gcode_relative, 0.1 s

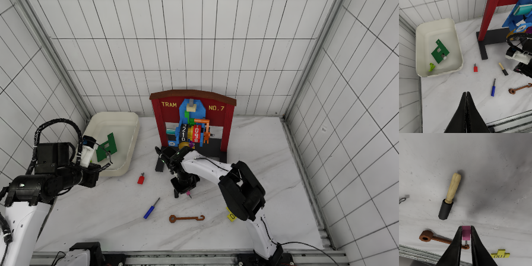R 270 -9 42, -1 0 -100, 54 -84 0, 13. L 247 283 257, 64 -15 -76, -25 -97 -2, 0. Camera -120 -62 880, 64 0 -76, 0 -100 0

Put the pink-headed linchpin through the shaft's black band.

T1 G91 G1 X-3.6 Y10.3 Z8.8 A0.9 B-0.3 C-0.2 S0.0
